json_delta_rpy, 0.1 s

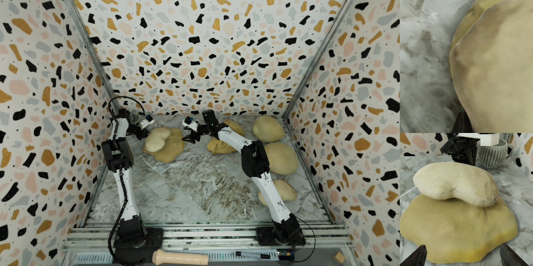R 504 127 109, 13 89 -43, 99 -13 3, 76. L 555 349 41, 31 -56 -76, -80 -59 11, 0. Camera -127 62 878, 64 -2 -77, -1 -100 2

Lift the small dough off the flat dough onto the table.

{"right": {"grip": 0.80}, "left": {"position": {"x": -1.2, "y": -13.2, "z": 3.6}, "rotation": {"roll": 0.1, "pitch": -1.7, "yaw": -3.4}}}
